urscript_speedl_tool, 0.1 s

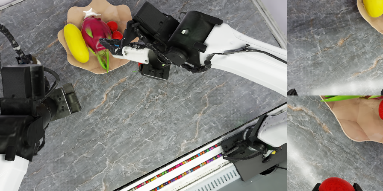R 13 612 203, -31 95 8, 16 -3 99, 35. L -222 586 101, -11 92 37, 96 0 30, 93. Camera 747, 1 98 19, 100 -1 0

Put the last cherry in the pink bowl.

speedl(in_tool([0.155, 0.096, 0.143, -0.15, 0.18, 0.43]), a=5) # right
rq_move(255) # right
speedl(in_tool([0.000, 0.000, 0.000, 0.00, 0.00, 0.00]), a=5) # left
rq_move(0) # left
